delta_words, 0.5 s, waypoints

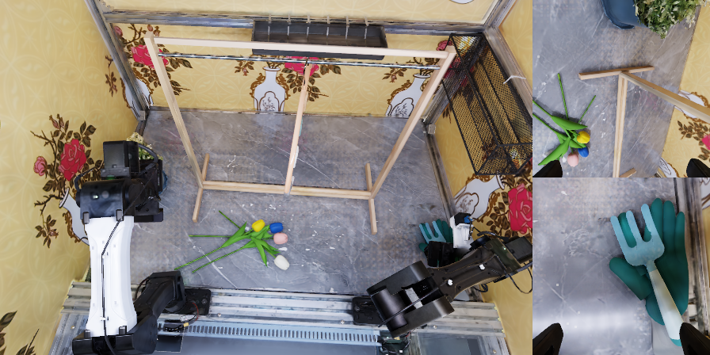R 501 860 293, 6 88 47, 99 0 -13, 92. L -261 678 389, 3 84 54, -4 -54 84, 92. Camera 981, 1 85 53, 100 -1 0

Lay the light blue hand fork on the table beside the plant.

R right 24 down 29 near 15 tipaway 3 ccw 10 tipright 10 close 22 L right 0 tipaway 0
